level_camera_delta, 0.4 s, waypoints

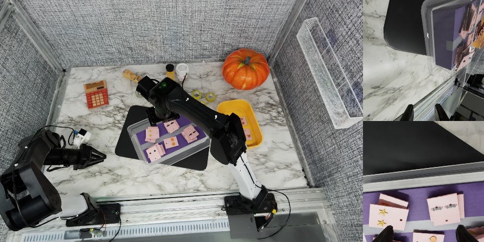R -74 761 415, -8 99 14, 94 3 34, 65. L -309 788 261, 75 64 17, 62 -77 16, 24. Camera 889, 0 88 48, 100 0 0

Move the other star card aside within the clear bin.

R453511465498528496505 L500500500500500500501
